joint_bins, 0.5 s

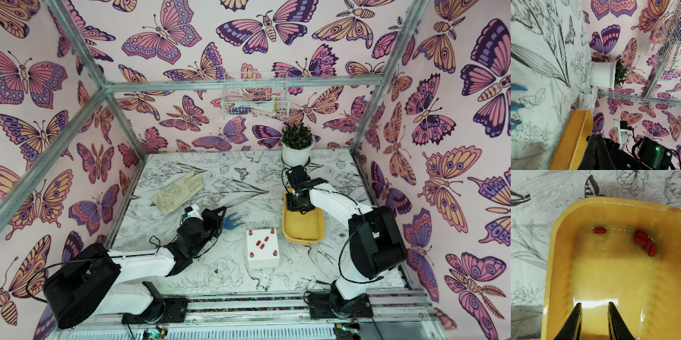R joints 21 93 63 -41 8 19, 339 -202 93, 35 -1 -94, -1 -100 1, 25. L joints -43 77 18 46 -15 -93, 297 84 153, 86 -46 -22, 20 -11 97, 0. Camera -134 -38 874, 65 0 -76, -2 -100 -2

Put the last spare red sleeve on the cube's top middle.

128 128 128 128 129 129 69 128 128 128 128 128 128 0
